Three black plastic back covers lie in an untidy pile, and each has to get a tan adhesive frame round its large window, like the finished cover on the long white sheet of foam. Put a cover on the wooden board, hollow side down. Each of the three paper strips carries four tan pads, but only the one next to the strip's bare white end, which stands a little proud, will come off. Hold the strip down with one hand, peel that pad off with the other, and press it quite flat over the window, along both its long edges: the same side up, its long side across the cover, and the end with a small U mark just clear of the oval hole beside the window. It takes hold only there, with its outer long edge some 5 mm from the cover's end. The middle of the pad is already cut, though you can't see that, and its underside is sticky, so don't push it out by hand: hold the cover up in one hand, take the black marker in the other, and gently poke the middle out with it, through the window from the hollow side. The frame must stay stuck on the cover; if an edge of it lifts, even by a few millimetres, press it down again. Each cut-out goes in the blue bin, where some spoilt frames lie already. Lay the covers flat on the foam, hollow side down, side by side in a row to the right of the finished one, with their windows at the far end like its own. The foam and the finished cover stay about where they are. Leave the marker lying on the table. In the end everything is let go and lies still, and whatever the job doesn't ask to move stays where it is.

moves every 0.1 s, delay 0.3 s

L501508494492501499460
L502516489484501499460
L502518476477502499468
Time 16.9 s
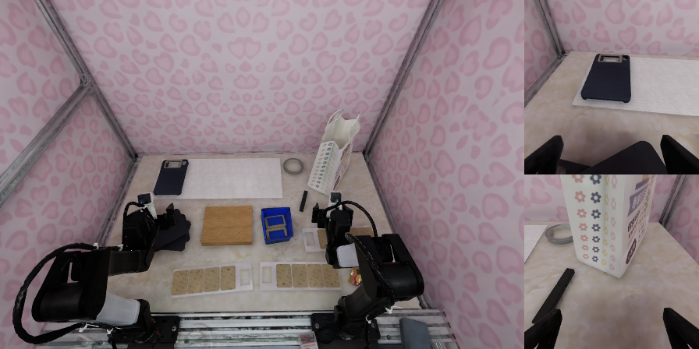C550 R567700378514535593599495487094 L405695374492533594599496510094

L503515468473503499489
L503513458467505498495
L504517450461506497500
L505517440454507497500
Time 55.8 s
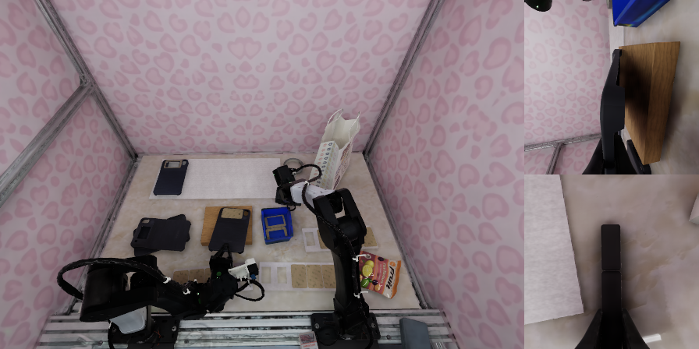C550 R530720399510589545598499480016 L472700337507521597499598479007

L498503499498500501500
L496504499496499502500
L495495499496499506500
L494486498497500510500
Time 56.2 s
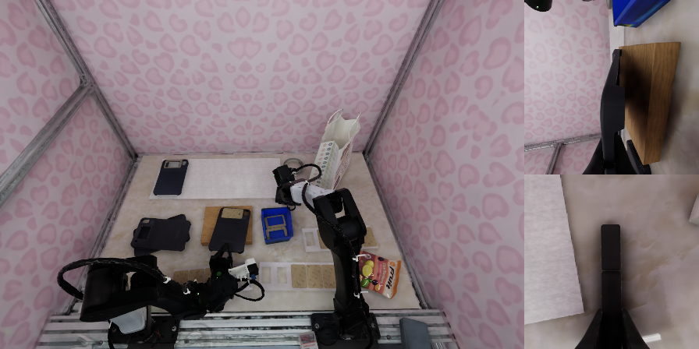C550 R530720399510589545598499480016 L472700337507521597499598479007

L496472498496500496500
L500461498495500480500
R500498500 L508456498490499457500
R501496500 L514457498486499440500
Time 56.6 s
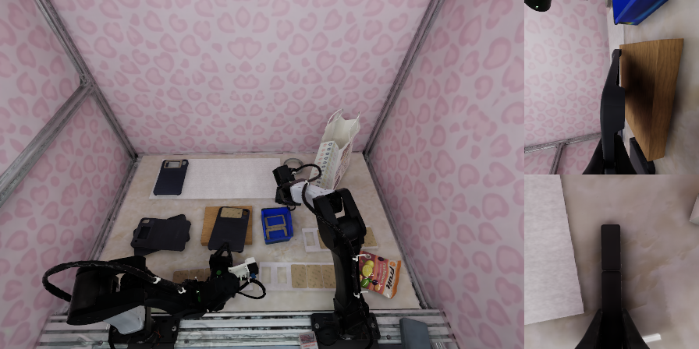C550 R530720399510589545598499480016 L472696337506523597497597477007

R502486498499500500500 L519464498480499430500
R503476496498501499500 L520469499477498425500
R504464489496497499500 L522474499474497422500
R507456482495493499500 L524477499472497420500
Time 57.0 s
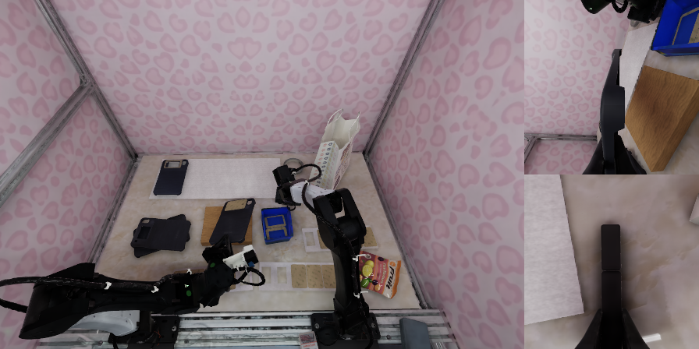C550 R530720399510589545598499480016 L476678336518524595546584471007

R512451469492485498500 L525485498470498420500
R515448462491479498500 L525489498468498419500
R517451455489475497500 L526496498466499419500
R517458448486473496500 L526499499465499419500
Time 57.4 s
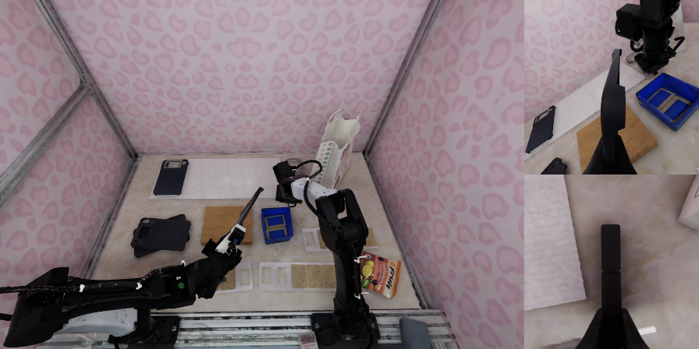C550 R531713396510591540599497484016 L482671337533526591590521461007

R514466441483471495500 L526512498461499420500
R512471436481470495500 L526522496457501422500
R508470435480470495500 L524526496458501429500
R504466435480469495500 L521523497461501436500
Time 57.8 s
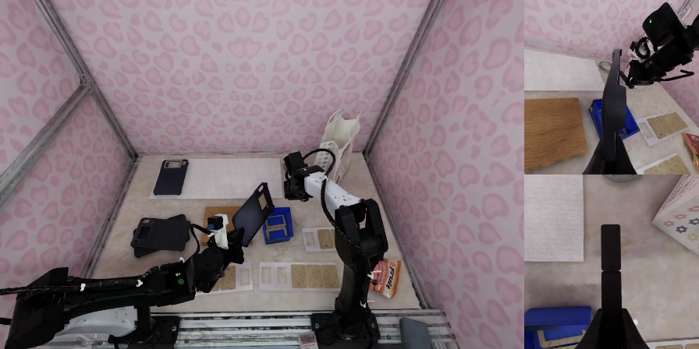C550 R536697386504594535600494505016 L487672338547523585578443473007

R496464438480469496500 L515518499475501455500
R492464439480468496500 L509515500487502473500
R482469437479467496500 L504508499497502486500
R476473434477466495500 L500504499502502494500
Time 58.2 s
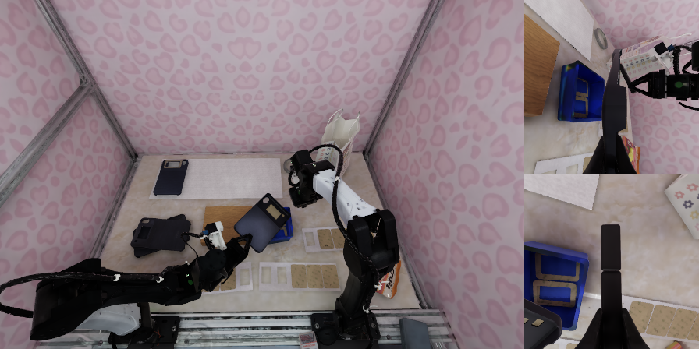C550 R538688372501598520595492532016 L492685338557525578534406505007

R471482449483472496500 L498502499503502497500
R469490465489478498500 L498503498501502499500
R482500477492487499500 L498502499
R493503484493492499500 L498501499
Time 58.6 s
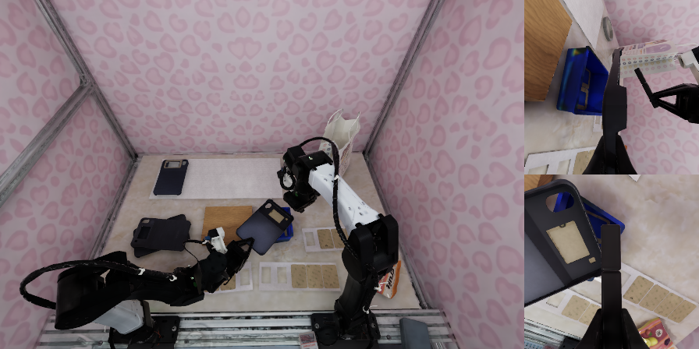C550 R531679361501600508582494556016 L492690338559524577527404509007

R501502487494496499500 L498501499
R502501488495497499500 L498501499
R503501489495497499500 L498501498
R503501489495497499500 L498501498
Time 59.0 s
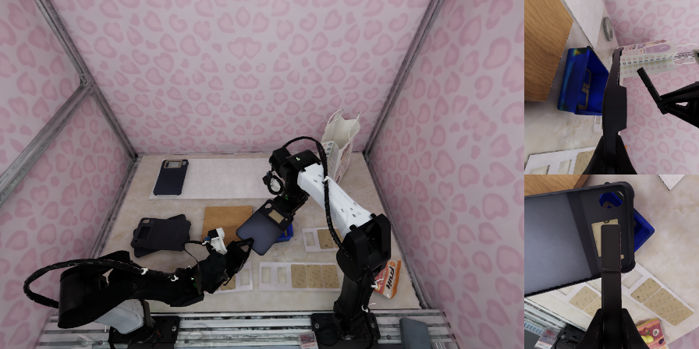C550 R524678357501600505574496567016 L492690338559524577527404509007

R502501491496498499500
R501500493497499500500
R501500496 L501497500
R501500498 L501498500
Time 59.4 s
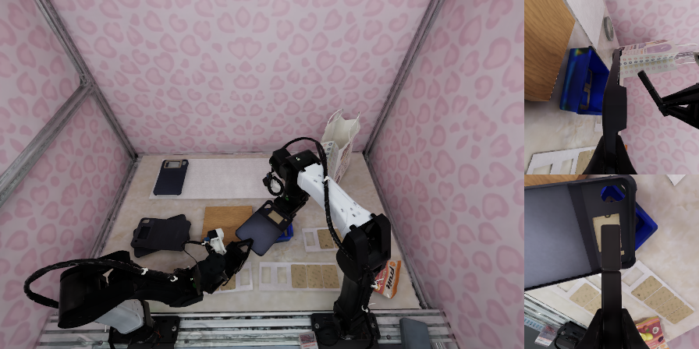C550 R524678356501600503573497568016 L491691338559524577527404509007

hold
hold
hold
hold
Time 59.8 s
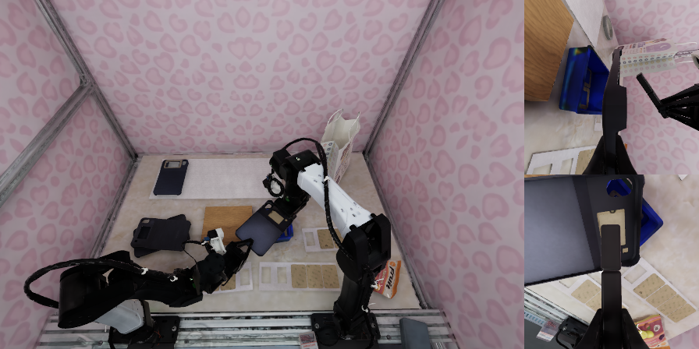C550 R524678354501600501573499569016 L492691338560523576527404508007

R500502501501500500500
R499503503502499501500
R499513505503499501500
R500522507504498501500
R501525505503498501500
R501520505504499502500
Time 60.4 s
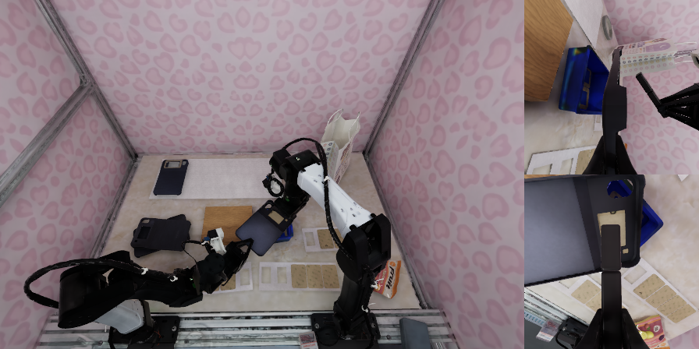C550 R524679355501600501572499569016 L492691338560523576527404508007

R500514506506500503500
R500511505506500503500
R501509501504500502500
R502508499501500500500
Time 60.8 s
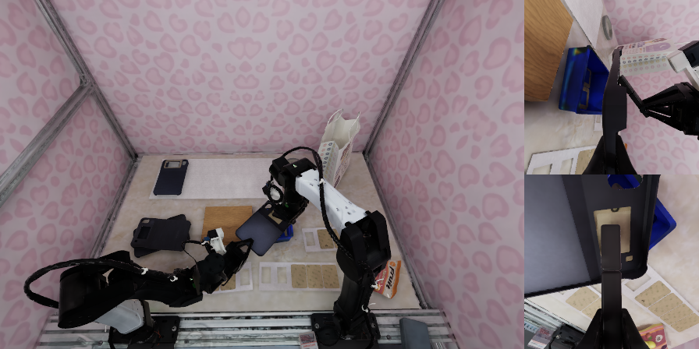C550 R525688354502600499571499570016 L492691338560523576527404508007

R502507499
R502506499
R502506500
R502504500500500500500
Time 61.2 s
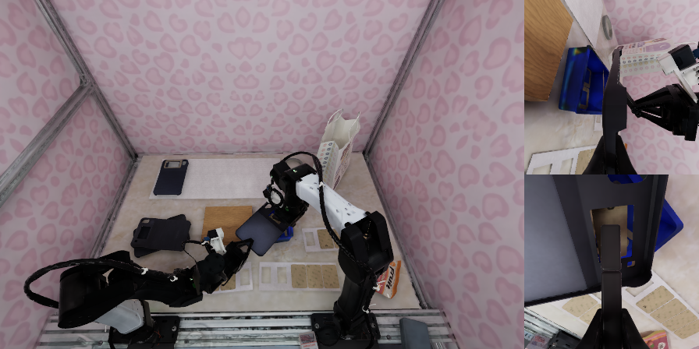C550 R525691354502600500571499570016 L492691338560523576527404508007

R503494498500500499500
R505486494499501499500
R506474491497501498500
R507464490496501497500
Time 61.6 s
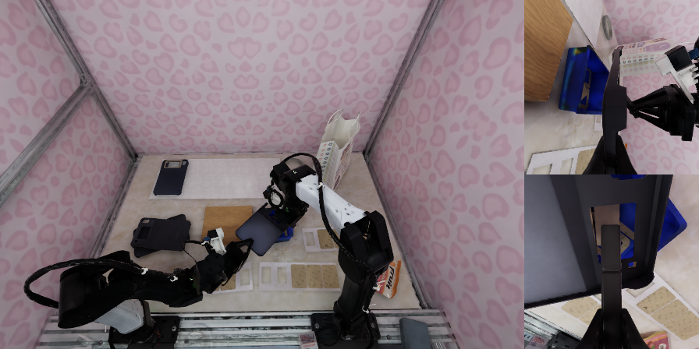C550 R525692353502600499571499571016 L492691338560523576527404508008

R502464499500501500500
R499472504503501501500
R500486503
R500494502
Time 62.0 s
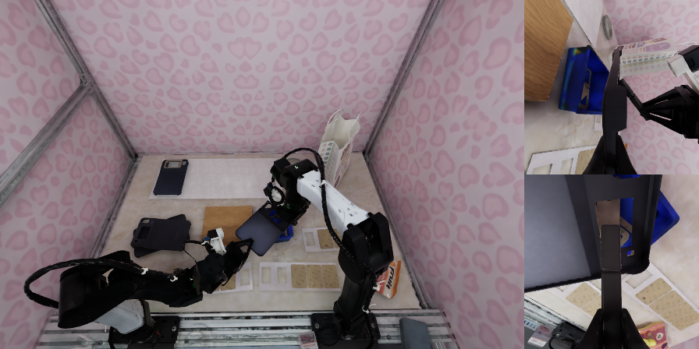C550 R525683353502600499571499571016 L492691338560523576527404508008

R501498501
hold
R500499502
R500499502
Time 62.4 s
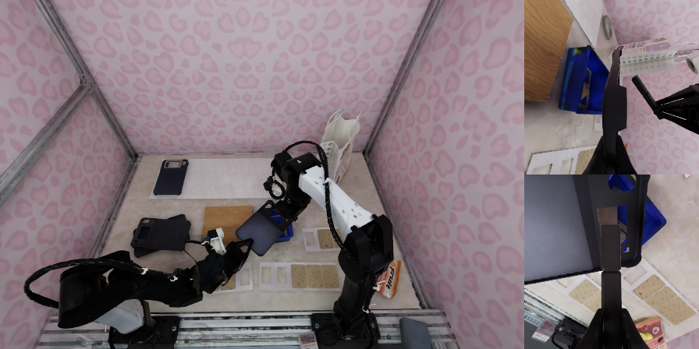C550 R525680353501600500571499570016 L492691338560523576527404508008

R500499502
hold
hold
hold
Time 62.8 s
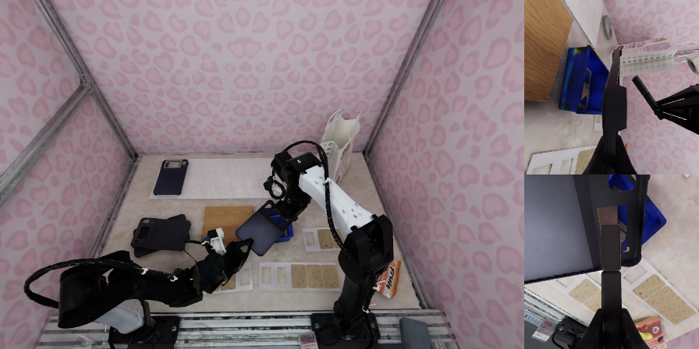C550 R525679354501600501571499570016 L492691338560523576527404508008

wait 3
R503496506505503501500
R505493512509506503500
R516496535518519507500
R527499554526531511500
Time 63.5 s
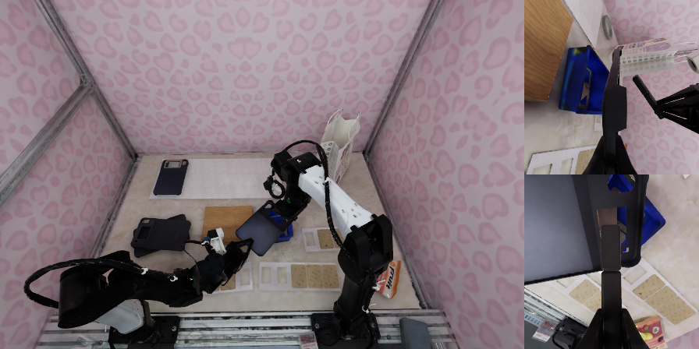C550 R525679354501600501571499570016 L492691338560523576527404508008

R535515567532538514500 L499501499498500503500
R535527575536540515500 L497502498496501505500
R534540574535539514500 L489490506506502518500
R535544576535539514500 L483476515517504529500
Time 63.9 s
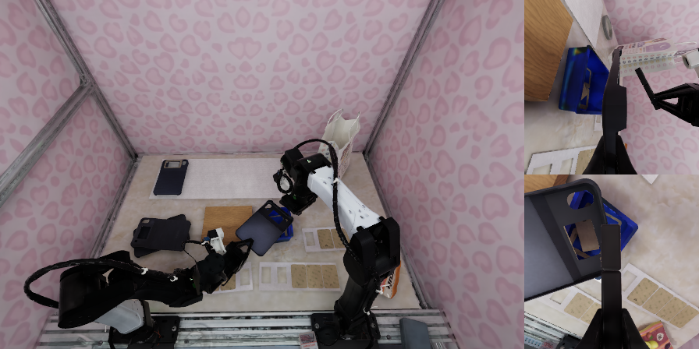C550 R534682364497599516587495549016 L492691338560524576527404508008

R533544569532535512500 L472467531530507546500
R531546562528531510500 L464468540539510560500
R520543543520520506500 L458481547540510570500
R512537527514511503500 L457493549539511575500
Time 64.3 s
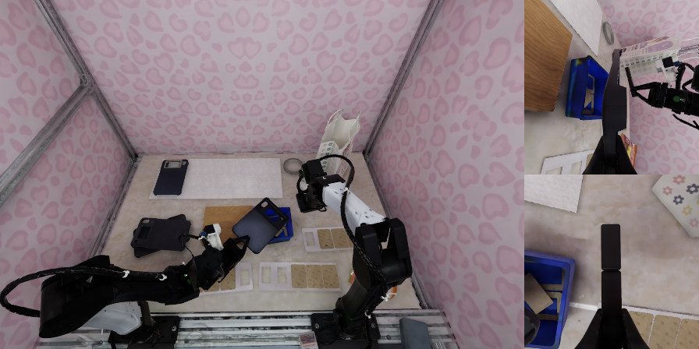C550 R547701379499593538599497510016 L487684342556526579545411497008

R505522515510505501500 L458504550534511577500
R502514508508501500500 L459507551531511576500
R501508504506500500500 L461512553527512577500
R501506500504500499500 L460515554525512578500
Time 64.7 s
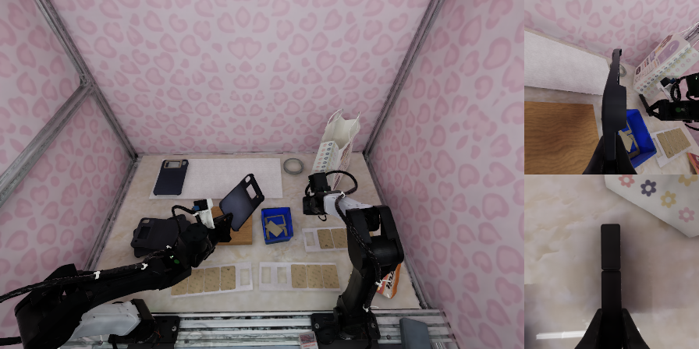C550 R553717385503590544600500494016 L470678359541528587588462471008

R501504501503500499500 L459514555522513579500
R501502502503500499500 L458512556520514578500
R502501502503500499500 L457508558518515580500
R502501503503500499500 L455506561516516581500
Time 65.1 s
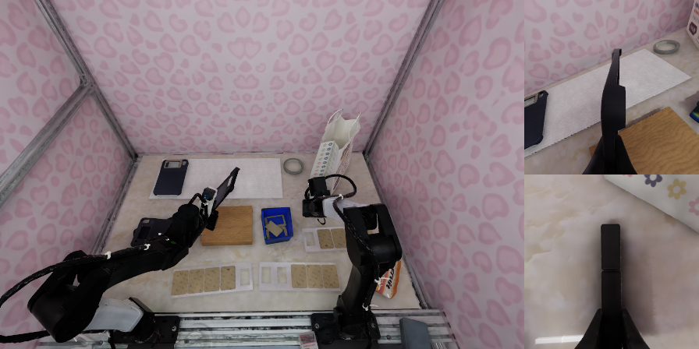C550 R553720384503589545600500494016 L455686376523537590585538463008

R501501502503500499500 L461504556512515573500
R501501502503500499500 L467502551509513563500
R501501502503500499500 L482499535505508537500
R501500502 L491497523503502515500
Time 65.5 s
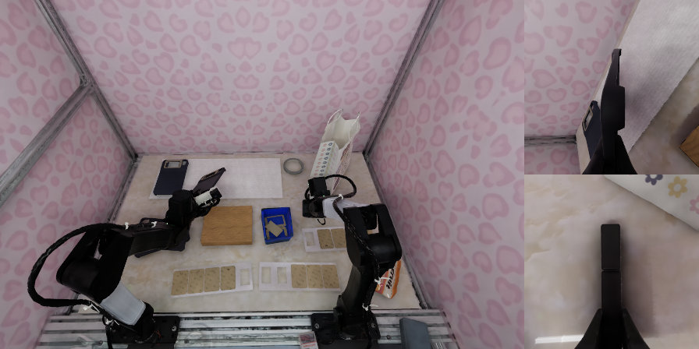C550 R553720384503589545600500494016 L438694393505540591529587460008

R501499502 L499495512503500503500
R500499502 L501496508
L500499506
L500499505
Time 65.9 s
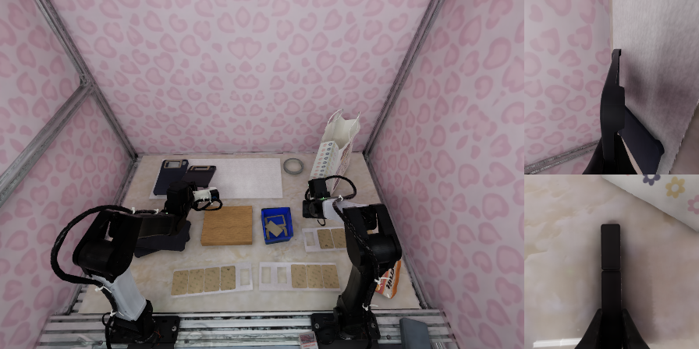C550 R553720385504588547600499493016 L433695401500539592501592461007

L500498505
L500497505
L500497505
L500496504
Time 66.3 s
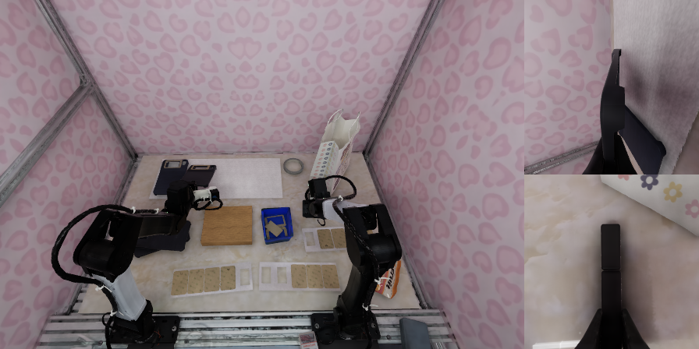C550 R553720385504588547600499493016 L433696401500540592501592460007

L500496503
L500498501
L500499501
hold
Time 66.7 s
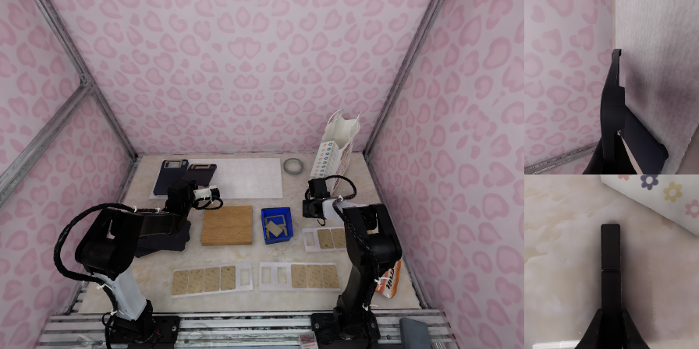C550 R553720385504588547600499493016 L434695402500538592501592462007

hold
hold
R500500499500500500514 L499503501499500500507
R500500499500500500514 L499506503
R500498499499500500510 L498509514499501500500
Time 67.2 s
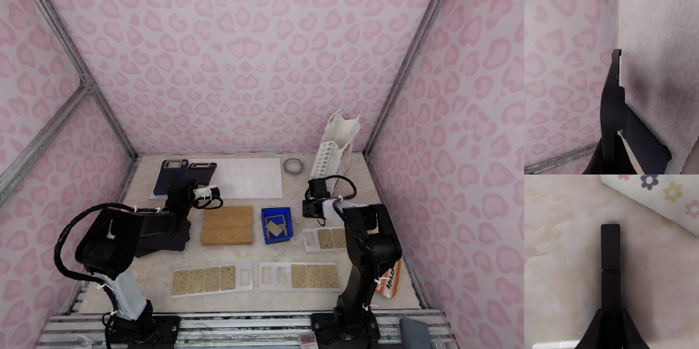C550 R553720385504588547600499493016 L434695402500538593501593462007

R500497498 L498511524500502500500
R501487492497500500500 L498509527
R501476488496500500500 L500506523502502500500
R501465484495500500500 L503505512501502500500
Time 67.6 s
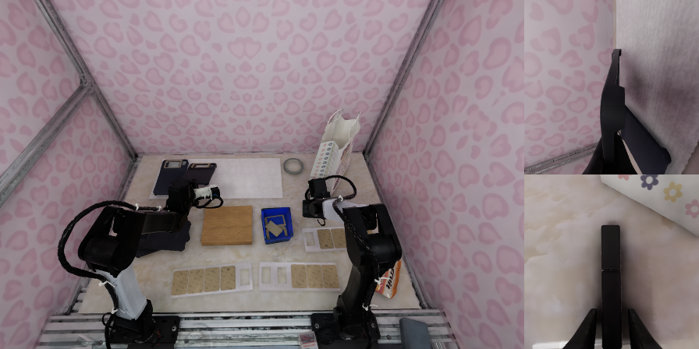C550 R553720385504588547600499493029 L433698406499539592501592462008

R500456484496500500500 L504505505500502501500
R498454497502500501500 L503504500
R496459506507500501500 L503504499
R496472507506500501500 L503503499
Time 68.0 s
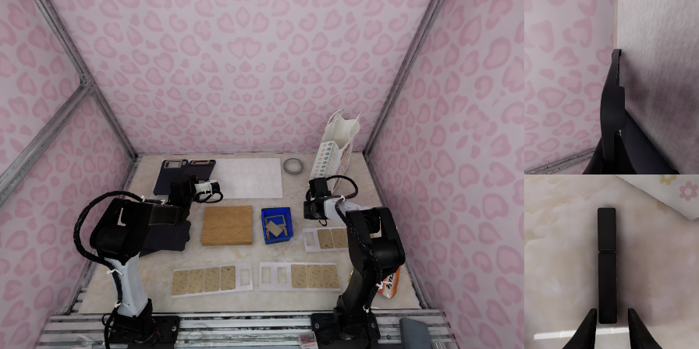C550 R554715380505591542600498493029 L432700412498538593502593462008

R496481506504500501500 L503504499
R497484505503500501500 L503503499
R498484506504500501500 L503503499
R497484506504500501500 L503503499
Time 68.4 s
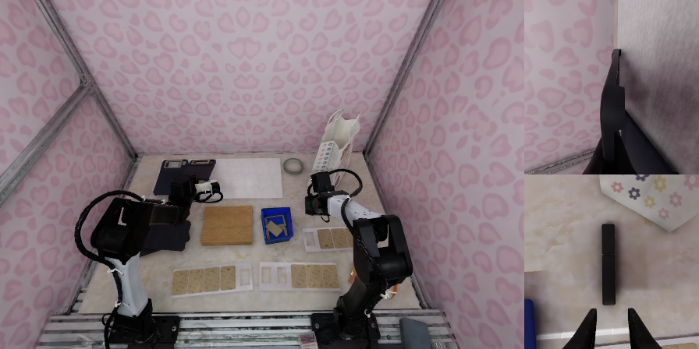C550 R554709380504589544600499493029 L432700412498537593502593463008

R497484506504500501500 L503503499
R498486505504500501500 L502503499
R498489504 L502503499
R499495501 L502503499
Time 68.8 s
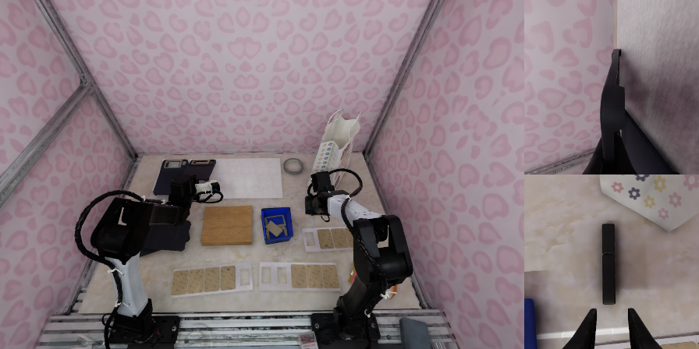C550 R554707381504589545600499493029 L432700412498538593501593463008

L502503499
L502502499
L501502499
L501502499
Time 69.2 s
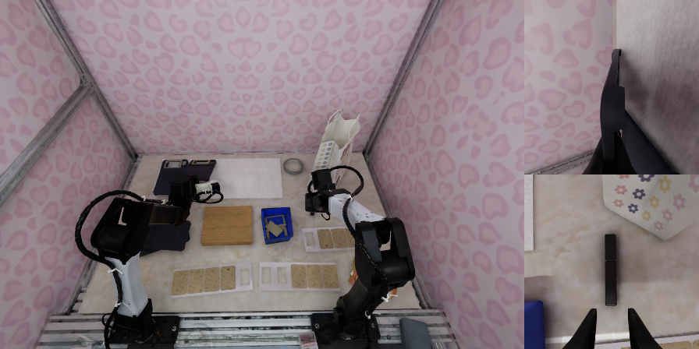C550 R553704382504588548600499494029 L432700412499537593501593463008

L501502499
L500502499
L500502499
L499502499
L500502499
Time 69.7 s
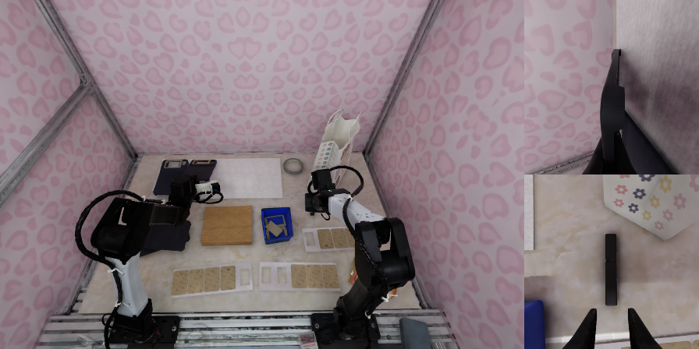C550 R553704382504588548600499494029 L432700412500538593501593462008

L499502499
L500504498497500500537
L499506498495500500537
L499512495491499500522
L498515494488499500500
L497520490481499500500
L496525486475498500500
